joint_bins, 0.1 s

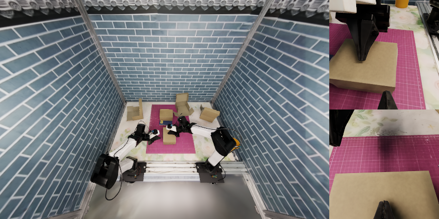R joints 36 98 55 -11 -41 -41, 259 13 89, -2 79 -61, 100 0 -2, 2. L joints -17 65 27 -12 55 44, 198 103 120, 11 -89 -43, -99 -14 2, 1. Camera -123 62 884, 64 -1 -76, 0 -100 1

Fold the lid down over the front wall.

128 127 129 124 128 128 3 131 132 126 132 126 128 3
